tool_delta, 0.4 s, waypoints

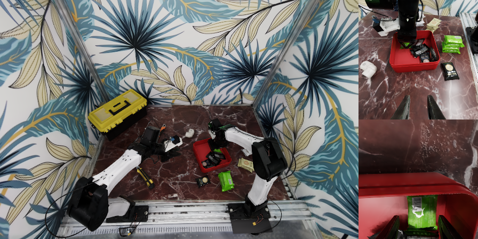R 246 857 465, 5 98 19, 95 -10 29, 51. L 7 721 359, 83 54 15, 19 -2 -98, 22. Camera 895, 2 78 62, 100 -2 0

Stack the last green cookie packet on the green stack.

R497504512497499499500 L501499501500500500501
